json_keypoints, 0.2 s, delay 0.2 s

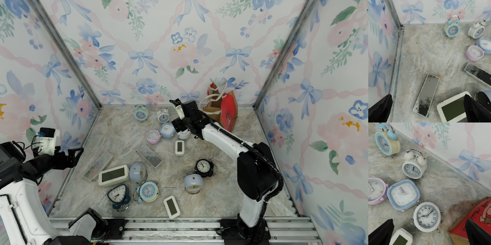R 470 -39 187, 70 32 -63, 54 -82 19, 91. L 243 410 260, 80 -5 -59, -7 -100 0, 92. Camera -46 -48 796, 63 0 -78, 0 -100 0
{"right": {"points": [385.8, -77.1, 262.7, 440.2, 6.9, 176.3, 500.4, -84.2, 197.0]}, "left": {"points": [146.9, 416.8, 331.3, 239.5, 354.7, 260.0, 247.1, 465.9, 260.1]}}

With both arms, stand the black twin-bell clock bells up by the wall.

{"right": {"points": [350.3, -121.6, 254.3, 375.6, -43.5, 150.4, 456.3, -116.8, 175.1]}, "left": {"points": [147.0, 416.7, 331.4, 239.5, 354.3, 260.2, 247.3, 465.7, 260.2]}}
